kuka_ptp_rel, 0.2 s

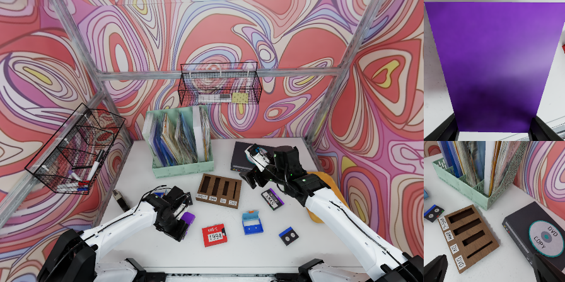R joints 22 72 62 -26 -14 -19, 340 -124 256, 65 53 -55, 69 -71 12, 89. L joints -32 77 44 -55 5 -7, 166 180 51, -2 -9 -100, -43 -90 9, 70. Camera -89 3 843, 70 3 -71, 1 -100 -3

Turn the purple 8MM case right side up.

R: PTP_REL {A1 1.22, A2 3.23, A3 -1.64, A4 9.93, A5 -7.84, A6 -0.56}
R: GRIP(89.8)
L: PTP_REL {A1 6.36, A2 -3.47, A3 0.84, A4 3.61, A5 10.86, A6 9.82}
L: GRIP(29.0)
